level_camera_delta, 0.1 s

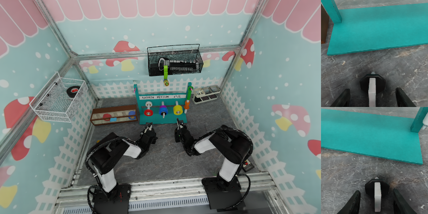R 119 819 449, -20 56 80, 97 1 24, 45. L -90 823 438, 7 56 83, 100 1 -10, 62. Camera 852, -1 77 64, 100 1 0

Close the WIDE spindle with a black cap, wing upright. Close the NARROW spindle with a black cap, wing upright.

R502502498499500499501 L500500500500500500501
